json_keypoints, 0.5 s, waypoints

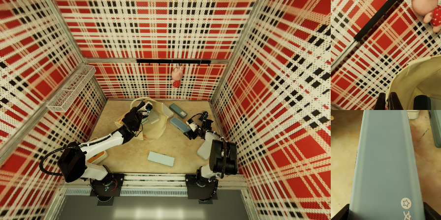R 339 -252 78, 49 57 -66, 71 -70 -7, 74. L 397 86 338, 99 -14 7, -5 -71 -71, 5. Camera -121 -65 895, 64 0 -77, 1 -100 1
{"right": {"points": [279.4, -320.0, 156.9, 305.1, -219.3, 80.8, 371.9, -284.7, 74.5]}, "left": {"points": [278.1, 103.1, 329.2, 395.9, 77.2, 329.2, 397.1, 94.5, 346.6]}}

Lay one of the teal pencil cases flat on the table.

{"right": {"points": [325.2, -328.9, 104.0, 367.7, -240.5, 29.9, 406.3, -276.6, 27.9]}, "left": {"points": [276.7, 99.9, 324.7, 394.1, 73.1, 324.0, 395.6, 87.1, 338.1]}}
